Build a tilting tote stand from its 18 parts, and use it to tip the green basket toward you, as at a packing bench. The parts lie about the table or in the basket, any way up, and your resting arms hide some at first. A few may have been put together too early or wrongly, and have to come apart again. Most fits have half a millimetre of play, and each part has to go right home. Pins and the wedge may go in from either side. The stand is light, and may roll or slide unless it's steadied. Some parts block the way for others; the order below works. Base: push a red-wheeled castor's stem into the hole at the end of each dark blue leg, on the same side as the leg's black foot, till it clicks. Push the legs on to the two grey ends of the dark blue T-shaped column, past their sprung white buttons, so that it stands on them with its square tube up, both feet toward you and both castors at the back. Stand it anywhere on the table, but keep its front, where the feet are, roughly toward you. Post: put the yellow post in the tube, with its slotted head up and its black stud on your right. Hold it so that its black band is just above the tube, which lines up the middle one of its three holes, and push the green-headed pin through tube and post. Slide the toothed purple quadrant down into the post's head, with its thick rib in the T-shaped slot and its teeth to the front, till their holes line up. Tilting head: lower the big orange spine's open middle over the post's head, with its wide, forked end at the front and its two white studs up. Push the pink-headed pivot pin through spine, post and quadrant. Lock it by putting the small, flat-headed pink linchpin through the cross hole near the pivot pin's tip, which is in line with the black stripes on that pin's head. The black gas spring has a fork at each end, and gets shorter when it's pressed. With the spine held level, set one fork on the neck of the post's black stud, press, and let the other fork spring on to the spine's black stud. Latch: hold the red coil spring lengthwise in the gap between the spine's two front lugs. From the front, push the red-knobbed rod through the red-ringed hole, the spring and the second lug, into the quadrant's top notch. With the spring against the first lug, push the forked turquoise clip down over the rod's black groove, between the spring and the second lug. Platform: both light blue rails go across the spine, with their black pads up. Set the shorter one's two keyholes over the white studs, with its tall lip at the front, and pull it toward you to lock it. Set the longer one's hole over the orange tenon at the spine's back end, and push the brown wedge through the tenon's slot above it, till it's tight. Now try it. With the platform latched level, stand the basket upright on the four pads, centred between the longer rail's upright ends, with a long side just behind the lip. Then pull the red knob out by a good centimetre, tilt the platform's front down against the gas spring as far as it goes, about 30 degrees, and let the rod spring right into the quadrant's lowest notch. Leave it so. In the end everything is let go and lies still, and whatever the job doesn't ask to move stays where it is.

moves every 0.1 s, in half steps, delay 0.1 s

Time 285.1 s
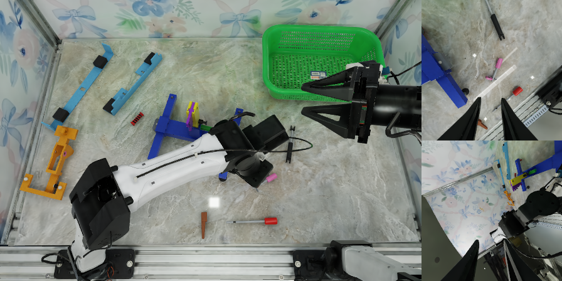C567 R538602310412535531518586453042 L529685305529595507570484431034

R499498494 L535548507522530505500
L528542504518524506500
L524538504515520505500
L521532508514518503500
L522530505514516503500
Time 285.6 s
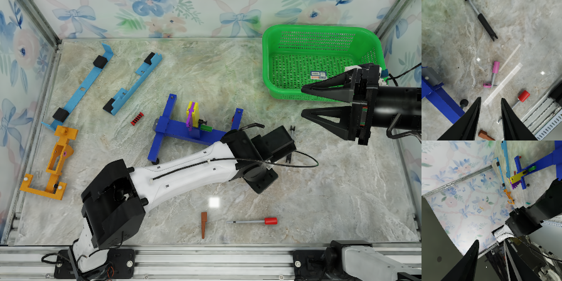C567 R538602310411535530517586451042 L533690304528595511559491420034

L521532503512516504500
L520530502511514503500
L519528504511514503500
L518526506511512503500
L517526504511512503500
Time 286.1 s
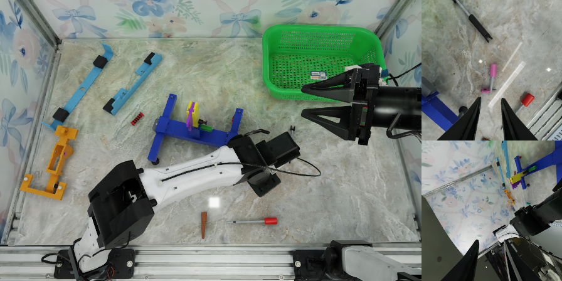C567 R538602310411535530517586451042 L536694304527595512553496415034

L515522505508508502500
L511516507507506500500
L509514506506504501500
L509514506
L509514506
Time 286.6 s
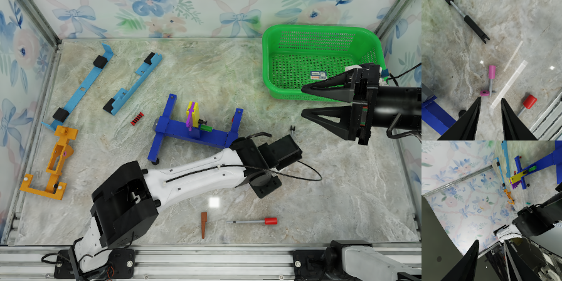C567 R538602310411535530517586451042 L537695304527595513550498413034

L509514506
L508510505
L507502503
L507496503
L504496502
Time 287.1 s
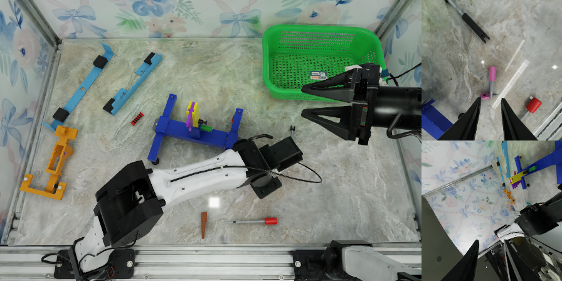C567 R538601310411535530517586451042 L537697304526595514549500413034

L501496502
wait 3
L503520501502502499493
L504538502504504500493
L503546501506504501500
L500554500505504504500
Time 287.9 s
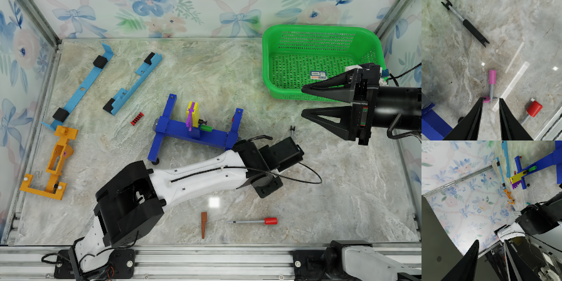C567 R538601310411535530517586452042 L538699305528595516548501412028

L500548500502504503500
L501542502
L498536501501504502500
L496528500
L494528501
